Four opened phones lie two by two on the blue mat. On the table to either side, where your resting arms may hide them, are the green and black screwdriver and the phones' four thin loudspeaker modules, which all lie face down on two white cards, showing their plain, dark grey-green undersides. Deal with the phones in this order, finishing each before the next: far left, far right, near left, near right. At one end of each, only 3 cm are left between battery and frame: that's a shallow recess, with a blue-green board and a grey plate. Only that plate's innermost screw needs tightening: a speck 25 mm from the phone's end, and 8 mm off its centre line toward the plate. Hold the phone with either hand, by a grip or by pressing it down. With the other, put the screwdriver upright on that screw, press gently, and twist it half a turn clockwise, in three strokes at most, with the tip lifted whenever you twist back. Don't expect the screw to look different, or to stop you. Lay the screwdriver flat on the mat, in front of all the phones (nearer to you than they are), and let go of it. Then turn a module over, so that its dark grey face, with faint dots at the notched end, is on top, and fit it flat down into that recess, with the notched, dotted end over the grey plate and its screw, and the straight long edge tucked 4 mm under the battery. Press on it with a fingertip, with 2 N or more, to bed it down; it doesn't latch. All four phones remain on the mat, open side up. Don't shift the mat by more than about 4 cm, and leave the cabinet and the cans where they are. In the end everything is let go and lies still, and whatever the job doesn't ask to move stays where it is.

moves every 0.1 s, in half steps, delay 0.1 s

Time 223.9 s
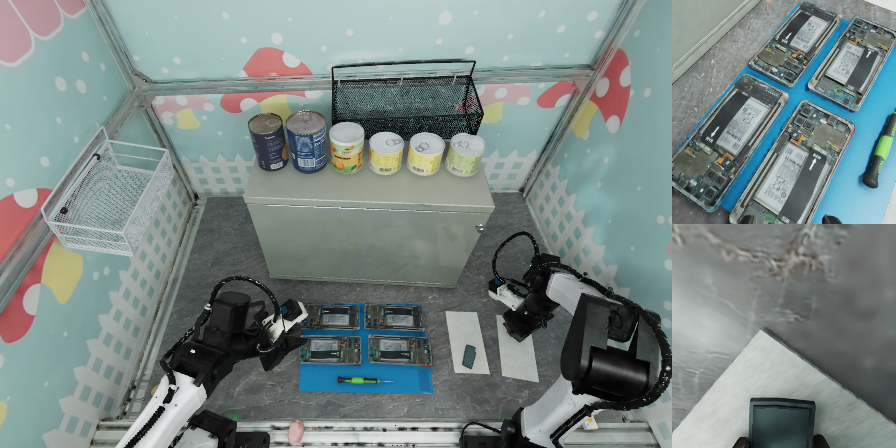C551 R608725342500600500588500547027 L475689325570562537546501411027

R502504499499500498495
R496474497499502498506 L504498503491498496540
R492444497 L507496505484498491540
R493428499 L510496506480498488531
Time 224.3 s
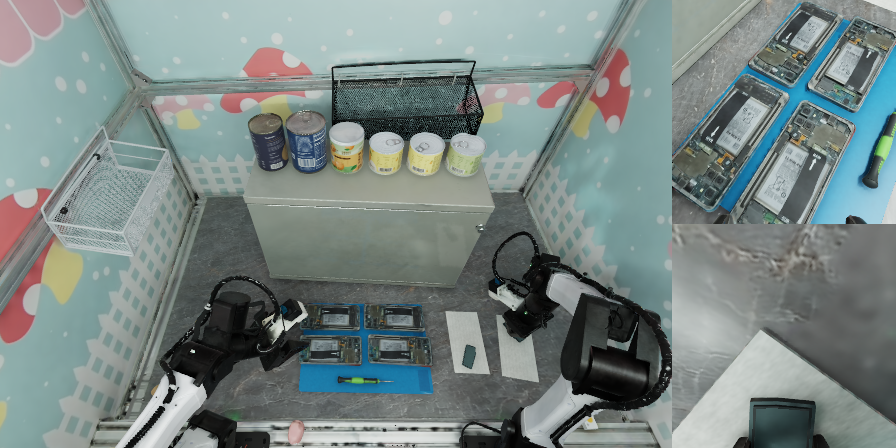C551 R608725341500600499588500548027 L475689325570561537547500412057

R474414502509498509500 L517488507473500483511
R455410505518494517500 L523478508470500477505
R428424500524488528500 L524472512468500474500
R410436500528484535500 L525470509468500474500
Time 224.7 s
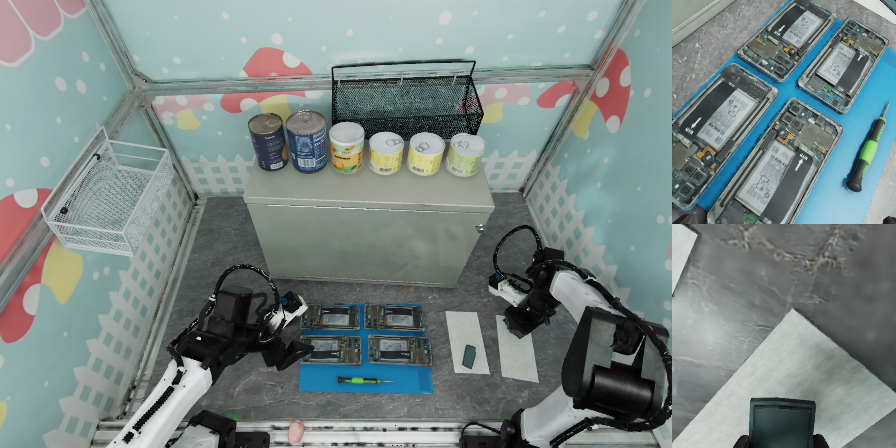C551 R604716341496600503587502549027 L476691326573563528548483414077

R424458497520486530500 L521472505477502478500
R420466495520486533500 L522472504477502478500
R415466497522486533500 L522474504474502477500
R428466500522488529500 L519476506476502481500
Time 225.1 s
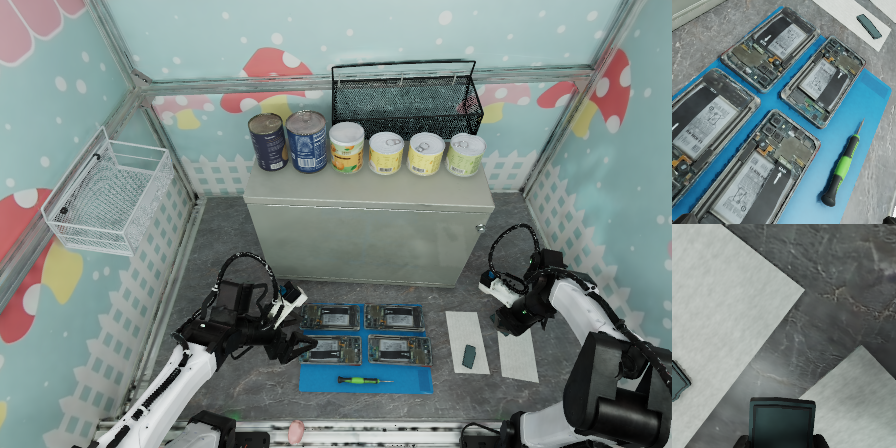C551 R593711340482598511582508556027 L479690327578559521547468418077

R422458507528488531500 L519476506475502479500
R419456513531488533500 L519474506472502476500
R430462512527490529500 L518476504476502481500
R423458513528490531500 L519476506474502480500
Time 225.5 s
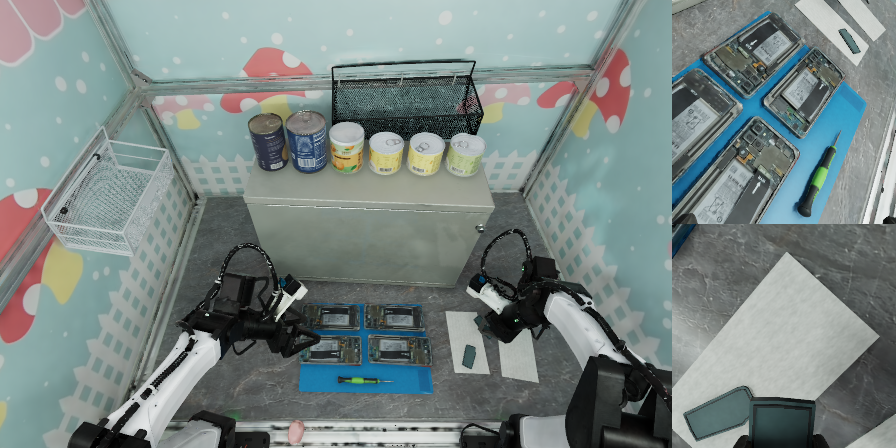C551 R582708338468593518576514563027 L480689328582555515545454424077

R417456514529490534500 L521474505472502476500
R428460513526490532500 L518476504475502479500
R423454513529490534500 L518478504473502478500
R418450516531490538500 L520472508474502476500
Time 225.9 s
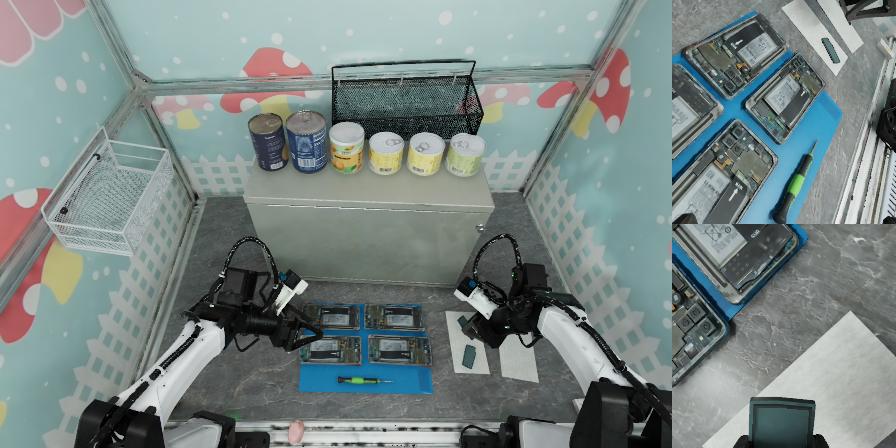C551 R571706337456586524570517569027 L482688329586550508541441431077

R428454513528492531500 L518474509478502480500
R423448516529490534500 L518474509477500478500
R417446519531490538500 L519470510476500476500
R430450517527490533500 L517474511480502479500
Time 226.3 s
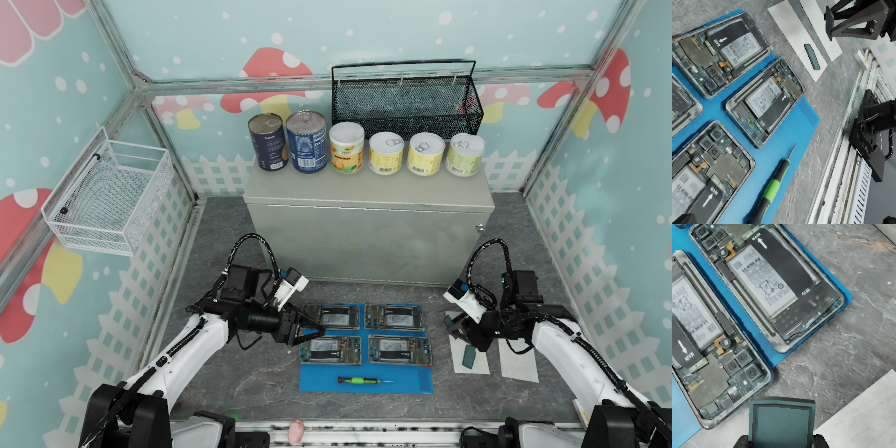C551 R560703336444578529564518575027 L484688329589545503537429440077

R425444517530490536500 L518474513476502476500
R418438521534490539500 L520472512474502476500
R427444516529490534500 L517472511479502477500
R424436520533490537500 L519472510477502478500
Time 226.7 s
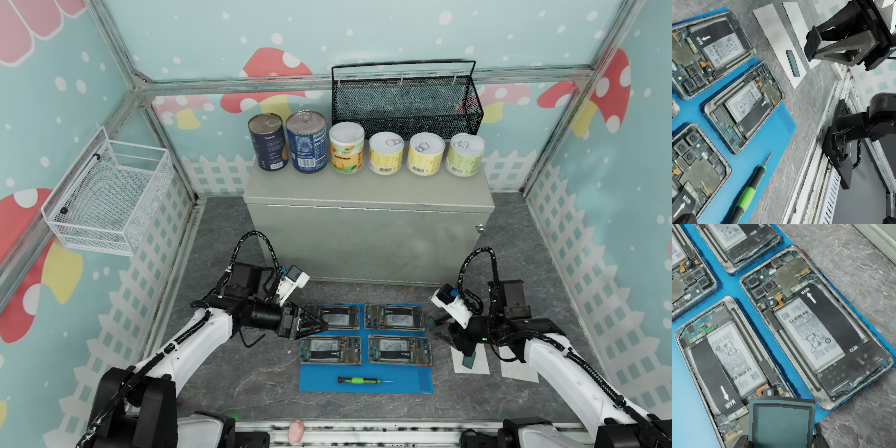C551 R549702334432567531556519581027 L486687330593538499532419450077

R420430524535490540500 L519472510474502476500
R428436518532490535500 L518476509477502478500
R424428520534488539500 L521478505474502477500
R417420523539488540500 L522480499472504476500
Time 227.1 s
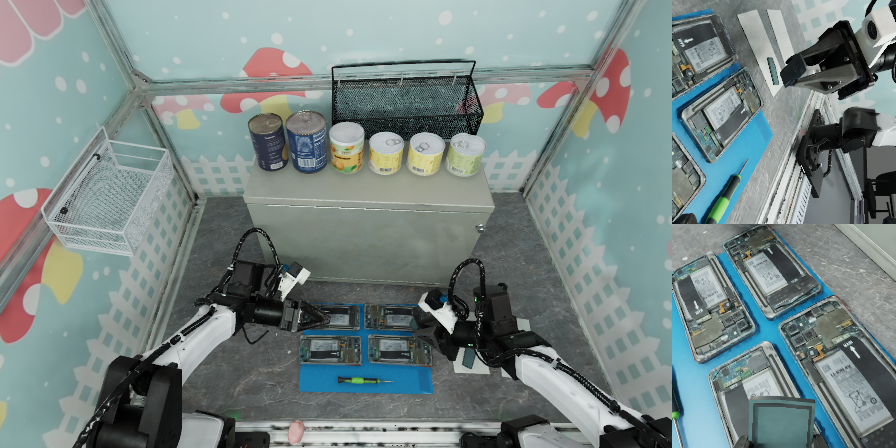C551 R539700334423555532549519585027 L488685332595530497526412460077

R429426520535490536500 L520488494475504479500
R424426520536490538500 L521490493471504479500
R421418521539490543500 L521488493470504477500
R431424519536490538500 L520488496476506481500
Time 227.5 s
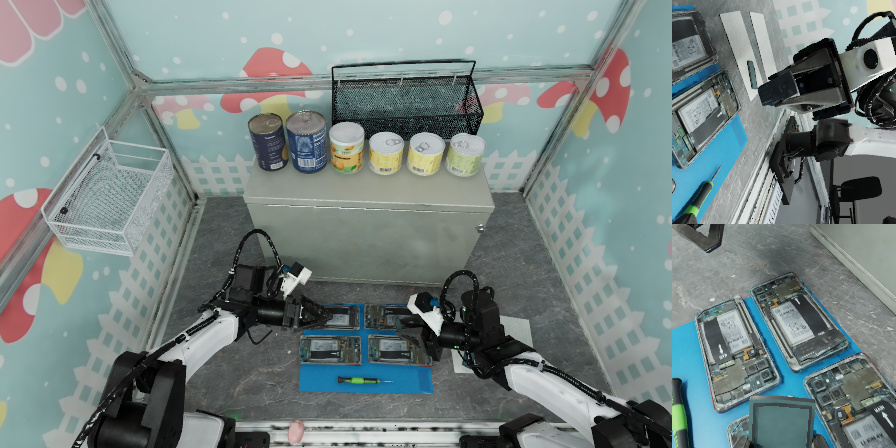C551 R528697333414541531541516590027 L490684332598521496519406472077

R433418519537492539500 L520486499476506481500
R435410523539494540500 L520484499479504482500
R433416519538494538500 L518486495479504482500
R456424519532498531500 L514484497485504485500
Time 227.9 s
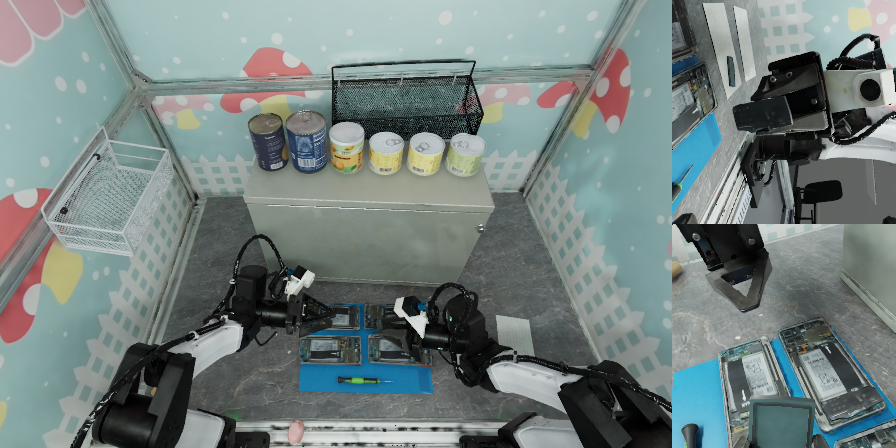C551 R518695332408527527532514594027 L492685332599513494512402486077

R464420521532502531500 L512478501491504487500
R467422520531502529500 L512480501493504488500
R465434516527500526500 L512486496493504490500
R471436518524500524500 L510492497493504490500
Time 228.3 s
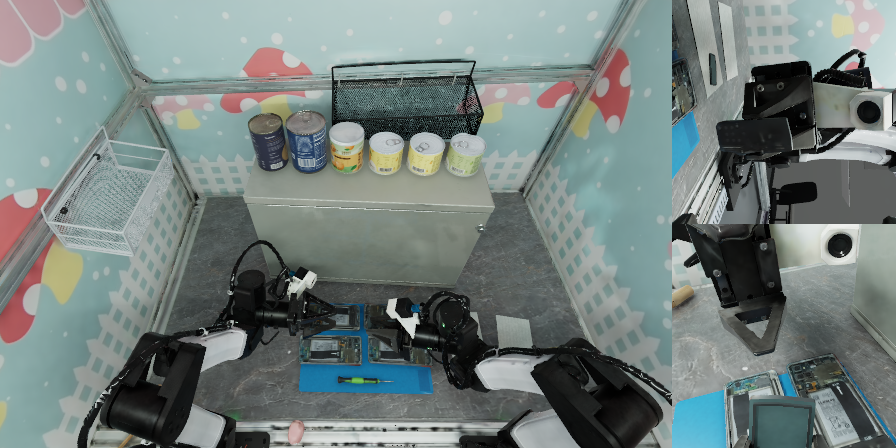C551 R512692332405518526528510596027 L493684332600507494506400493077

R475434518524502524500 L510490497495504491500
R476432519524502524500 L508492498496504493500
R474432518524502524500 L509492495496504493500
R475432520524502524500 L507492496497502495500
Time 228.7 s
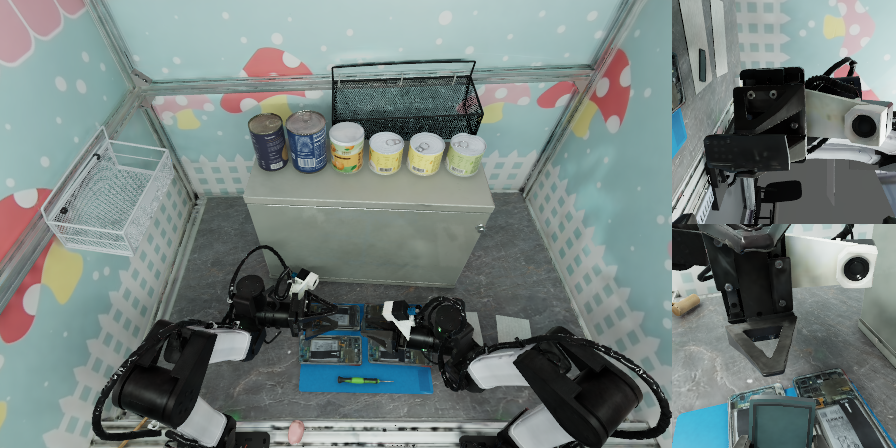C551 R509691332404513525526508596027 L494683333600503493503400498077

R475432522523502522500 L506496494
R483432523522504520500 L505496497
R487436523519504519500 L505498497
R491440521518504517500 L505500497
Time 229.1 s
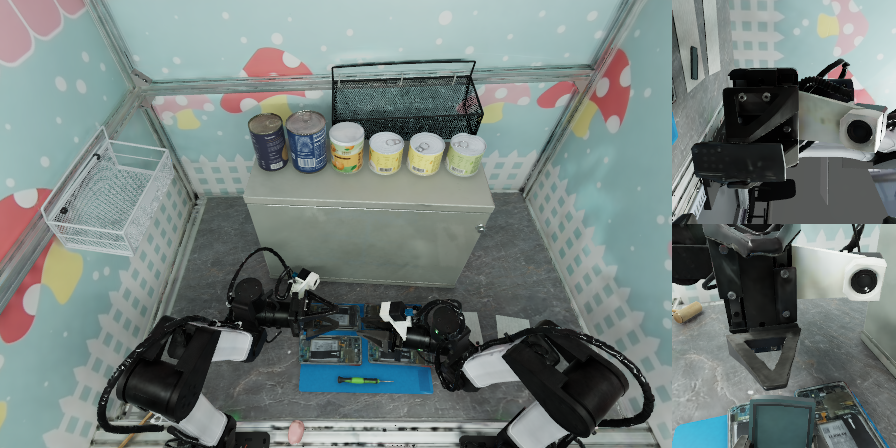C551 R507690332403509524525506597027 L495682332600501493501400499077

R490444519516504517500 L504502500
R490444519515504515500 L503504501
R490446519515504515500 L501504502
R492452515514504513500
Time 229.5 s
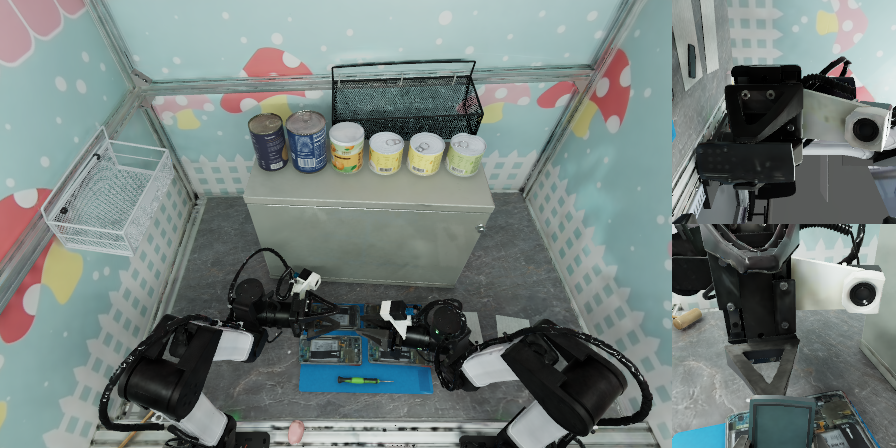C551 R506688332403506524524504597026 L495682332600501492501400499077

R496466509509502509500
R500482504505502504500
R501490502
R500494500
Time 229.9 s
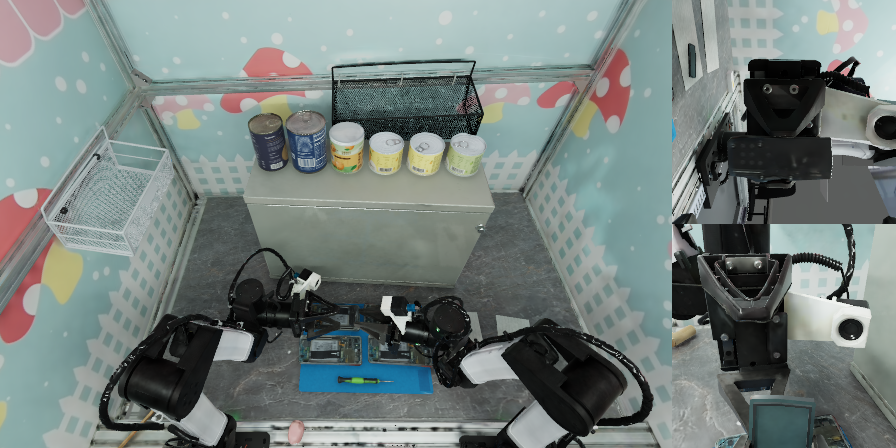C551 R505684334403501526526501597026 L495682332600501492501400499077

R500494500
R500496500
hold
hold
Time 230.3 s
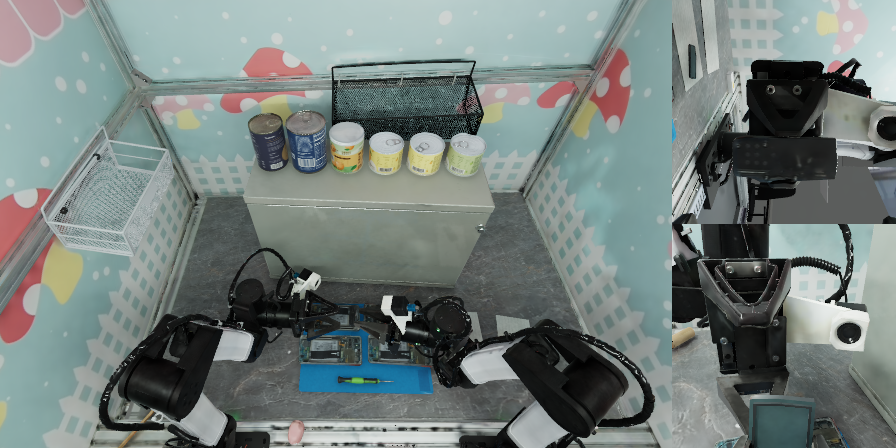C551 R505683334403501526526501597026 L495682332600501492501400499077

hold
L515502499499500498500
L528502497497502499500
L535502497
L524494503
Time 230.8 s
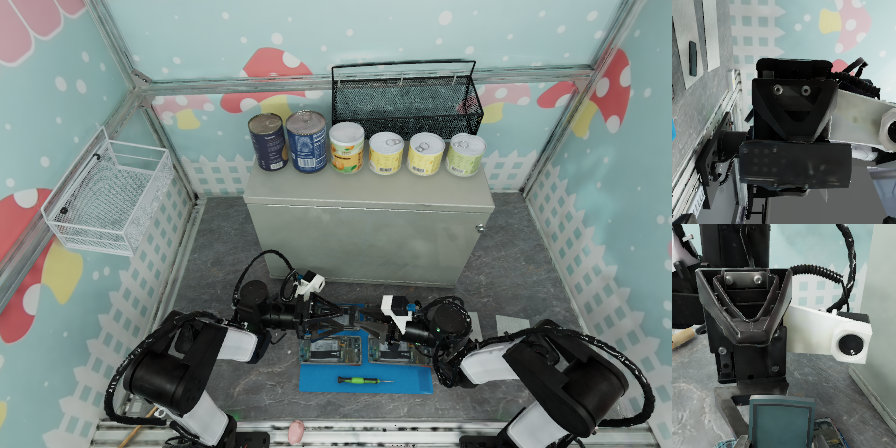C551 R505683334403501526526501597026 L498684331600501491501400501077

L520490508
L519486510
L521486509
L520486512
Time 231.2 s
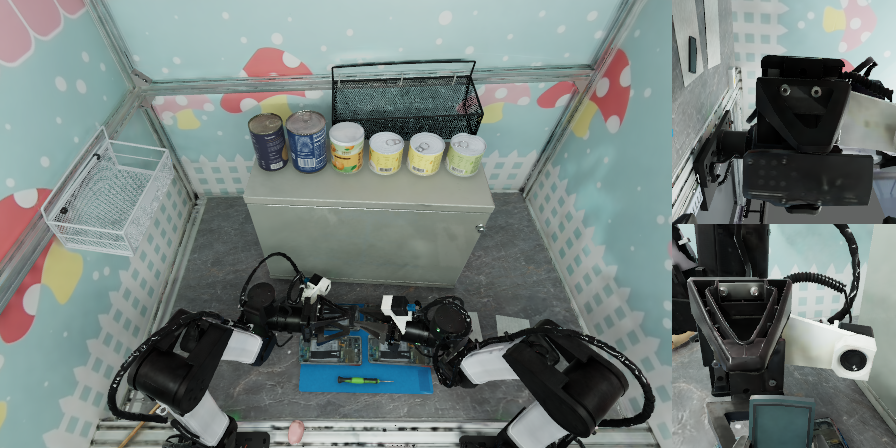C551 R505683334403501526526501597026 L501685330600501491502400502077

L518486513
L517486511
L515484510
L515486510
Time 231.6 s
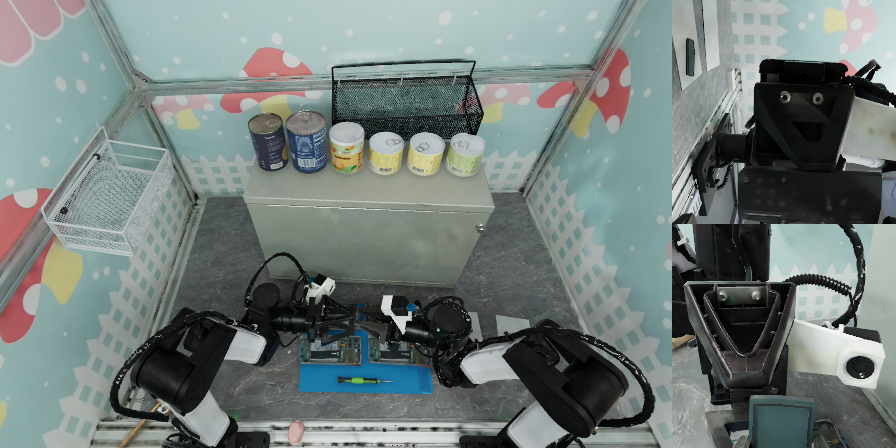C551 R505683334403501526526501597026 L504685330600501491502400502077

L509486513
L507486512
L504486512
L503486510
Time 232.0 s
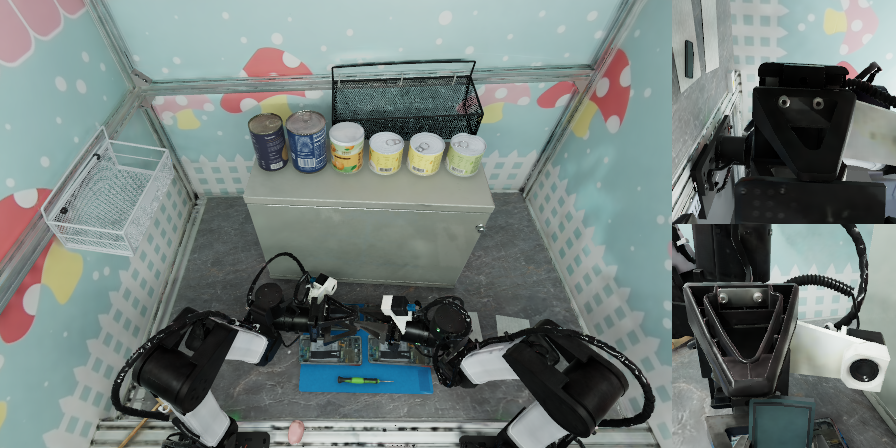C551 R505683334403501526526501597026 L505684330600501491502400502077

L503486510
L505486509
L504488507
L502492504
hold
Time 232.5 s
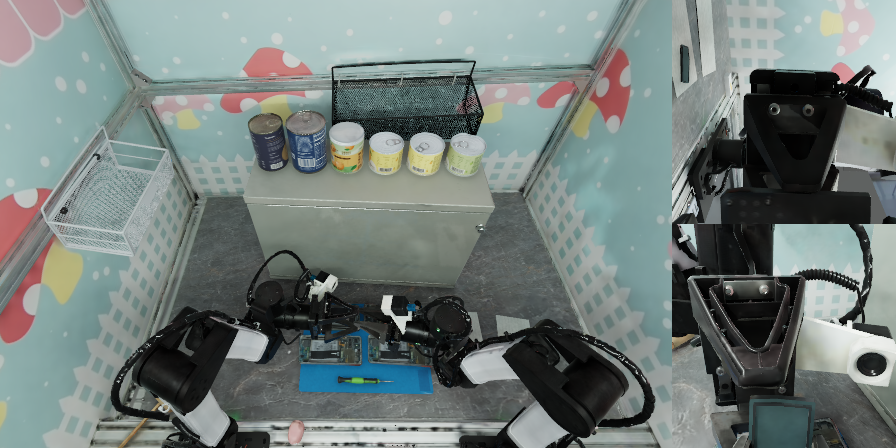C551 R505683334403501526526501597026 L505683331600501492501400501077

hold
hold
L500498500502500499495
L500498500502500499495
L500498500502500499492
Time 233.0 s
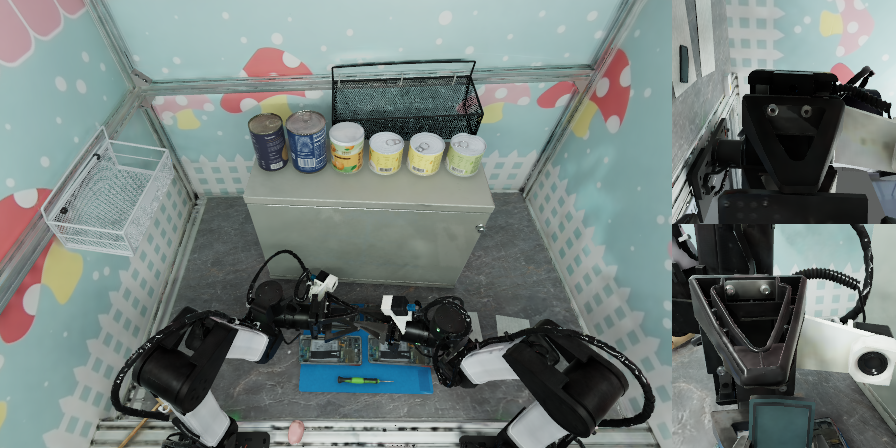C551 R505683334403501526526501597026 L505683331600501492501400501074

L500500500500500500492
L500500500500500500492
L500500500500500500492
L500500500500500500492
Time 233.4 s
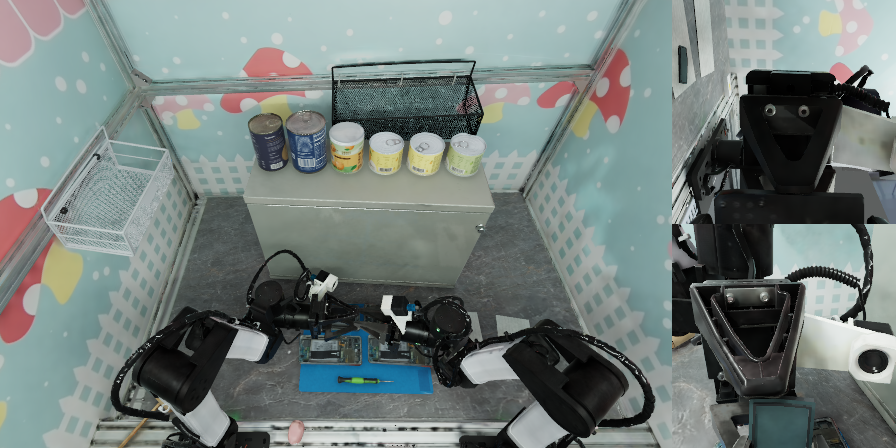C551 R505683334403501526526501597026 L505683331600500492501400500063

L500500500500500500492
L500500500500500500492
L500500500500500500492
L500500500500500500495
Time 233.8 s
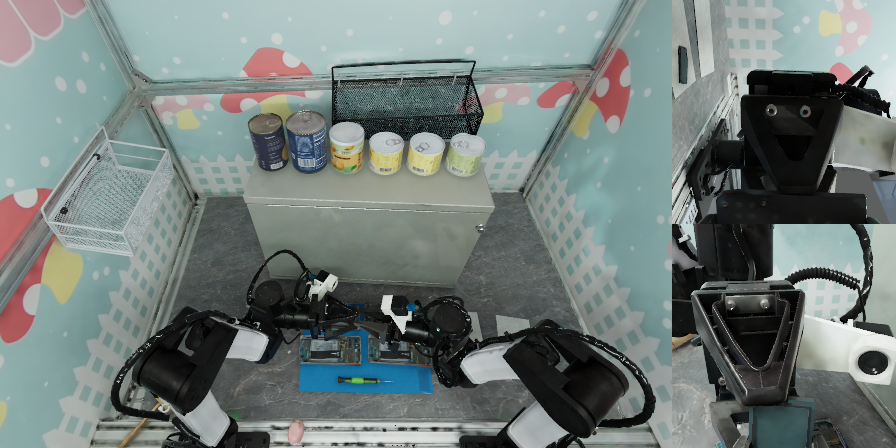C551 R505683334403501526526501597026 L505683331600500492501400500057

L500500500500500500506
hold
hold
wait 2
R500500500500500500522
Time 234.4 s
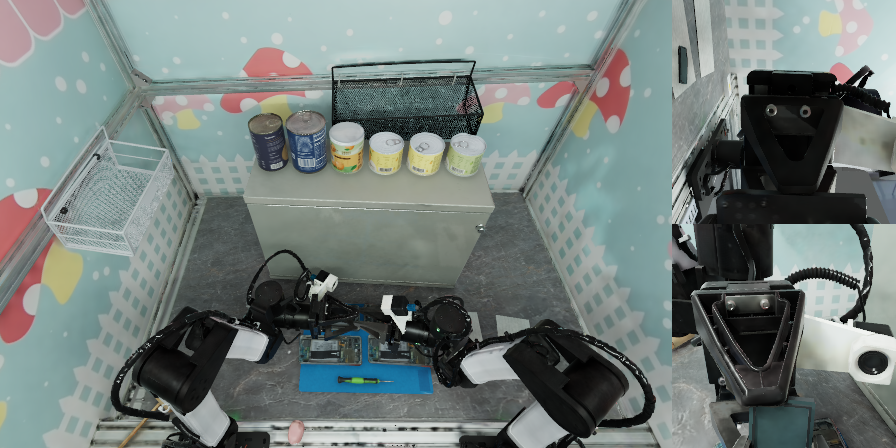C551 R505683334403501526526501597026 L505683331600500492501400500057

R500500500500500500522
R500500500500500500514
hold
hold
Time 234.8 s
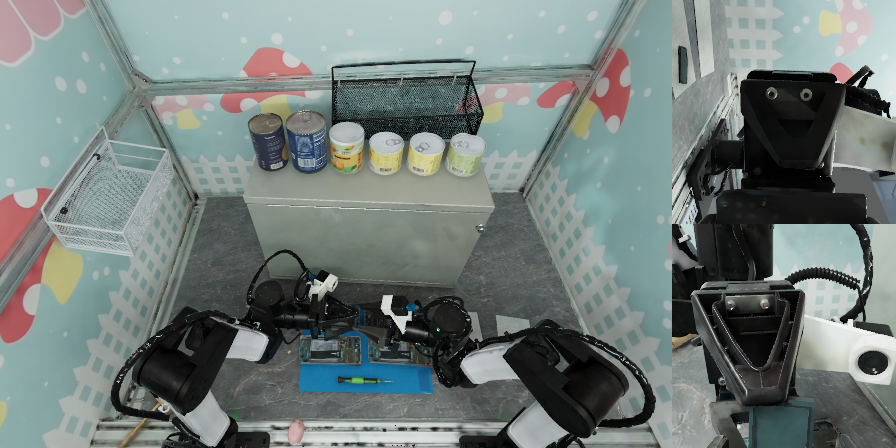C551 R505683334403501526526501597047 L505683331600500492501400500057

hold
R528502492 L471500504
R556502486 L442502506
R564504484494506494495 L436508500509510509500
R556504482492510489495 L446512483518522517500
R540508481487512484494 L461514469525534525500
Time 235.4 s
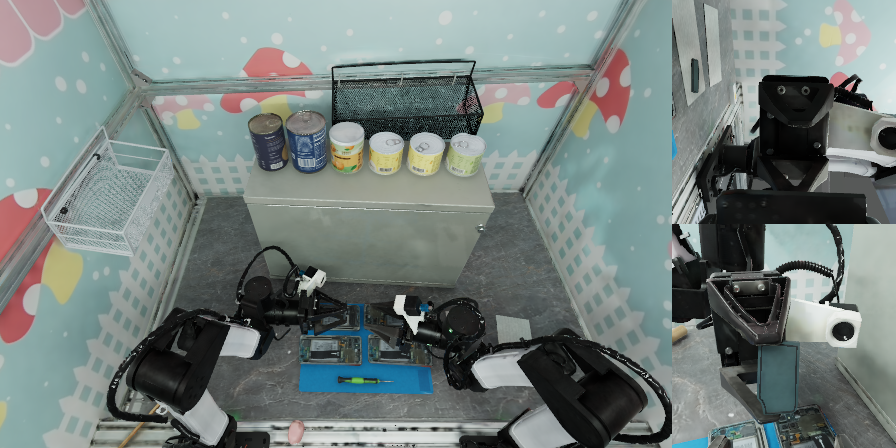C551 R513681334405501530530501595045 L498683335600503494503400498057

R540526486481514481500 L464524462524538528500
R541546492474518476500 L453544455520540537500
R546556496470522473500 L442542447521544541500
R546556496470524473500 L435538437526550545500
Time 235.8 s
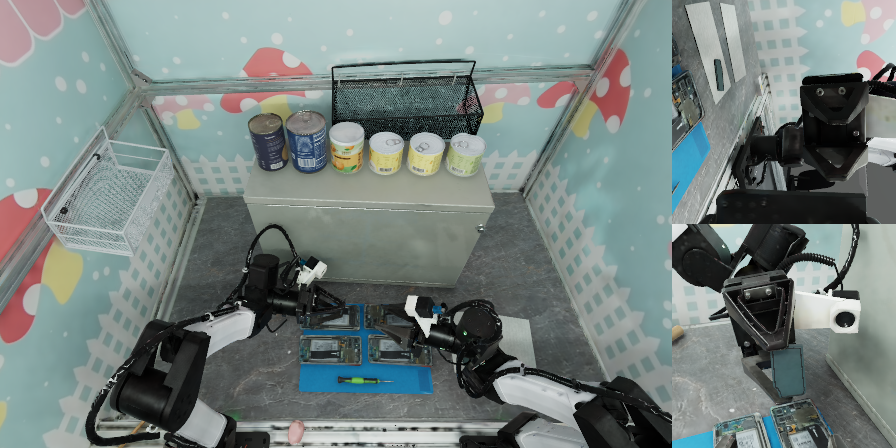C551 R518677331407505535535501594041 L497684337598513488511402483057

R547556495469524471500 L429532429531556549500
R548560497469526471500 L422528421534560552500
R548556497469526471500 L417522415536566556500
R547548500470526473500 L414520410534568556500
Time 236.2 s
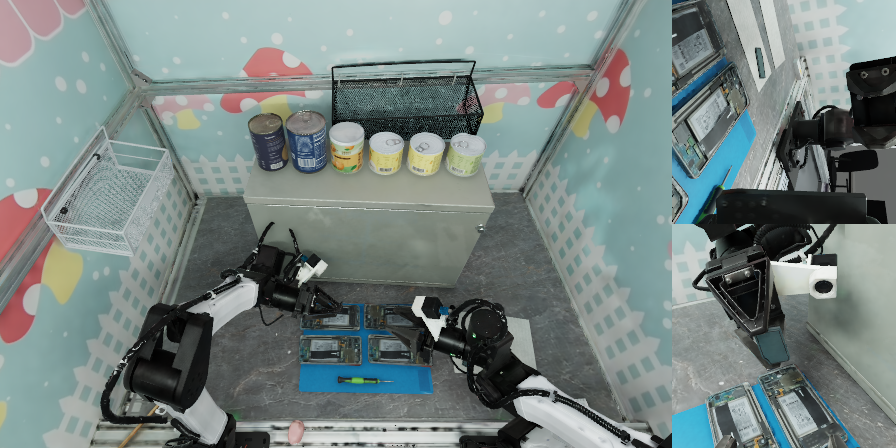C551 R524679330412518545546506589041 L494689338594529482523408469057

R547538503473524474500 L416518409532568556500
R547530503476524476500 L421518411524564550500
R547526500478524475500 L430522419517554545500
R546526498478524475500 L439524432513546541500
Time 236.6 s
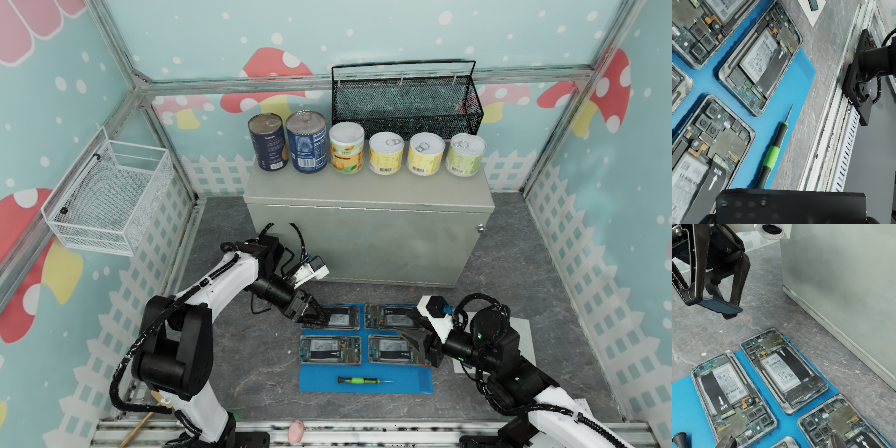C551 R530682330420531552557509582041 L485691334576557471533426441057

R547522500479524477500 L444520446513540538500
R549522499479524477500 L449512455517538536500
R551522498479524477500 L451508458519536535500
R548518497479524477500 L450504461520534534500
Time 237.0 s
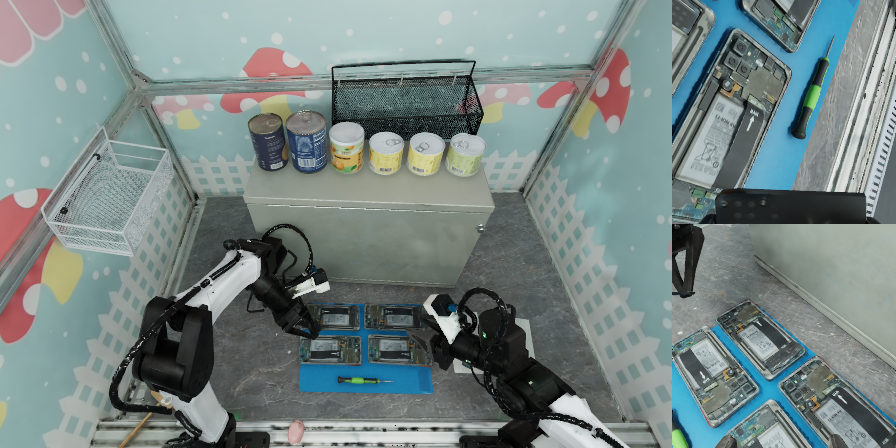C551 R537683330430543557567510574041 L479696330558574466533441426057

R548516497480524479500 L450504461522532533500
R549516494480524479500 L449506464520532534500
R549516494480526479500 L447510465520532534500
R549514494480526479500 L449518464520532537500
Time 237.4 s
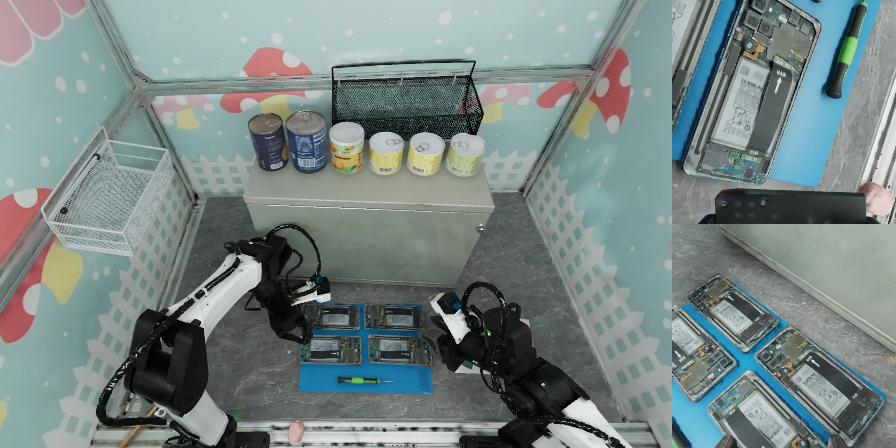C551 R543684329441554560575508566041 L474697329540588473528460413057

R549512494481526481500 L449524464520532537500
R549512494481526481500 L458528468520532537500
R549514494478526480500 L463530472521530536500
R548514493479524482500 L470532477521528536500
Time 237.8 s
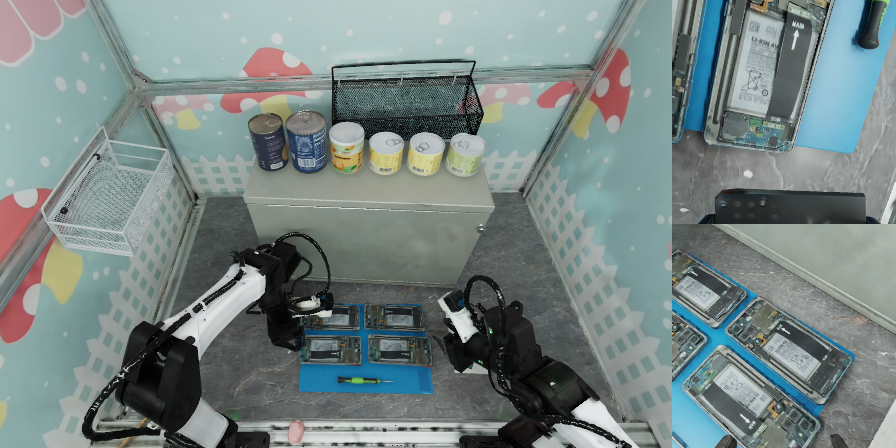C551 R549685328454563562583506556041 L470701327521596482518478404057

R543512495482522483500 L472530481520524533500
R537514494484520486500 L474524484515520528500
R527510495488514490500 L472516485509512520500
R523508497489512492500 L473514483506510520500
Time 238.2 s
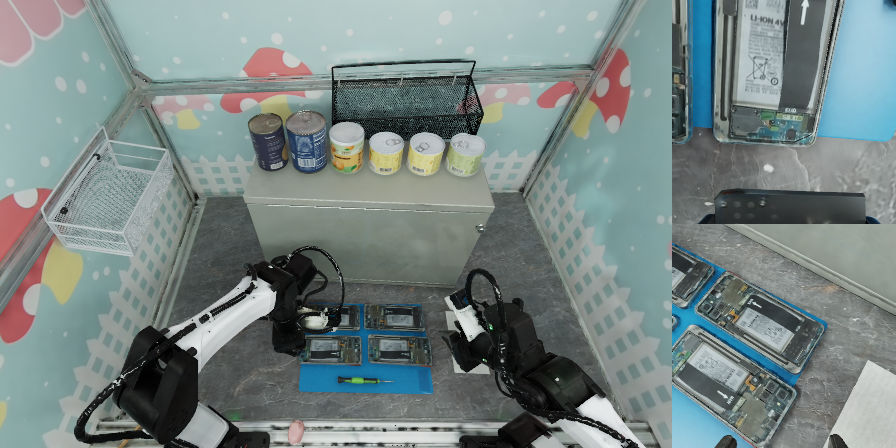C551 R555686327464571561588503548041 L469705327507599492508492401057

R524506499491512491500 L474516480506512520500
R525502500491514491500 L476518476507514521500
R524502499490514489500 L476518476507514521500
R520502499492512493500 L475512479505510518500
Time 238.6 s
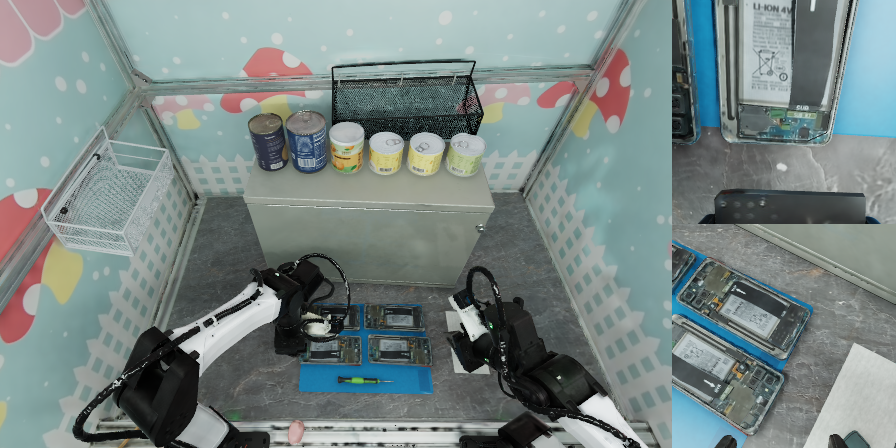C551 R558686327470574560590501543041 L469707327499600499502499400057

R513504500493508495500 L475508479500506513500
R509504500494506497500 L476504481498502510500
R505502502496504497500 L476502476495502507500
R504500503 L477502474493502508500
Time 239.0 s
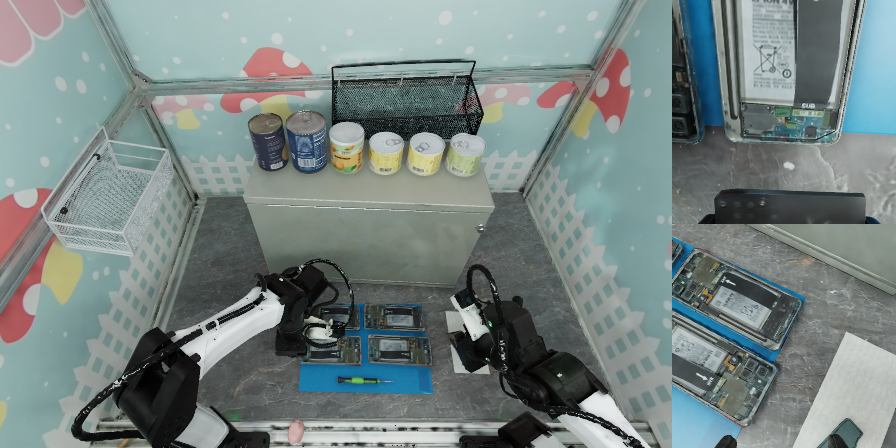C551 R559686326473576559591500541041 L469708328496600503499503400057

R504500503 L477502474492502506500
L481502476492502506500
L485502481492502506500
L488500486494500506500
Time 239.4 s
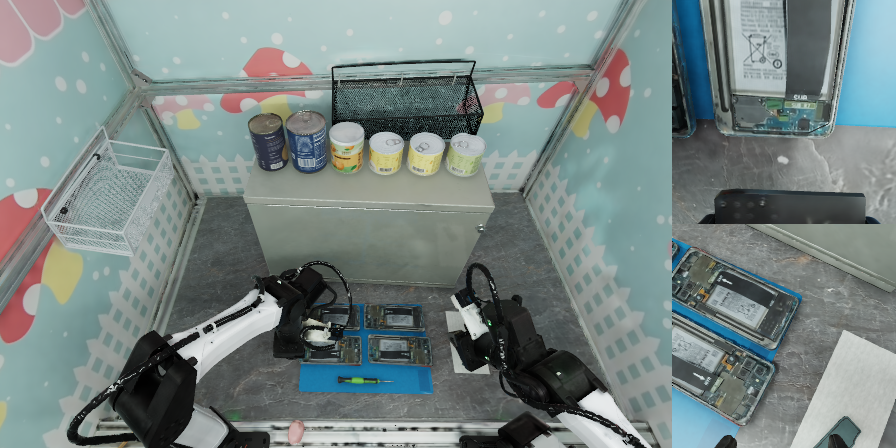C551 R559687327474577559592500540041 L467708326494600503498503400057

L494500492
L495500496
hold
hold
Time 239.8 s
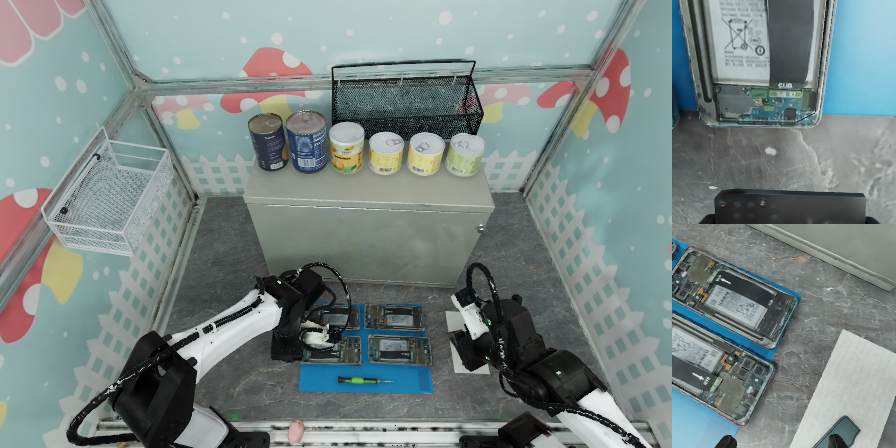C551 R560687327475577559592500540041 L466708325493600501498500400057

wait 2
L511520508
L518536513
L521542514
L518546517
L515540519504498503500
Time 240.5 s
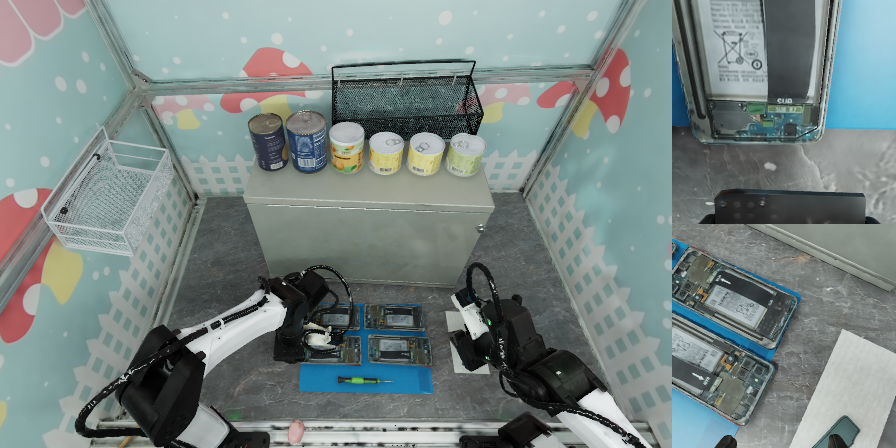C551 R560687327475577559592500540041 L467712325492600500497499400057

L514538522
L512530519502498504500
L510528515
L510526511
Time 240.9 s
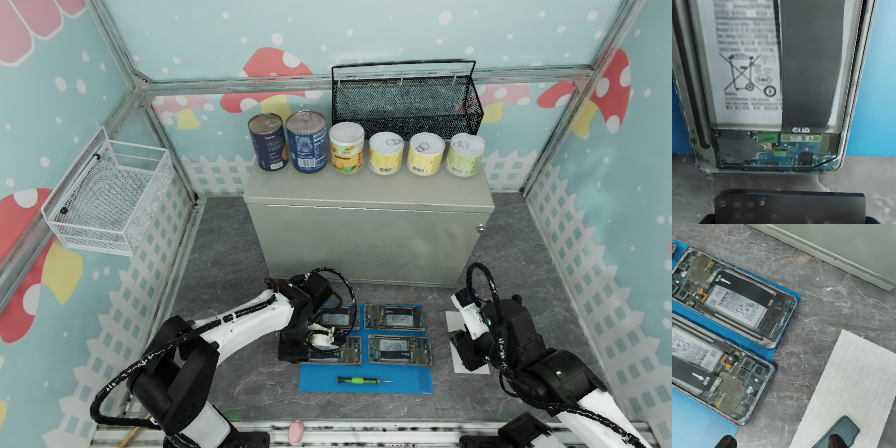C551 R560687327475577559592500540041 L468716327490600500496500400057

L512524510504496498500
L513524507
L512524505500496496500
L514522504
